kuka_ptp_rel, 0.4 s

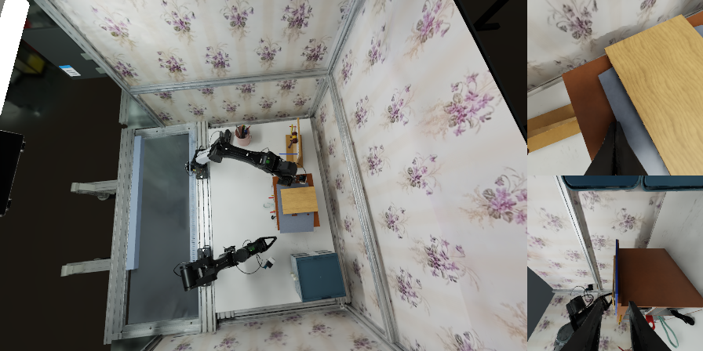R joints 12 98 22 76 -6 91, 398 -193 174, 95 32 1, 1 0 -100, 31. L joints -22 129 124 -48 1 5, 536 86 184, 55 -25 -79, -44 -90 -2, 0. Camera 352 -168 1279, 3 27 -96, 99 -11 0

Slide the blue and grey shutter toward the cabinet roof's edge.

R: GRIP(30.6)
L: PTP_REL {A1 -0.04, A2 0.12, A3 0.22, A4 -0.18, A5 0.09, A6 0.22}
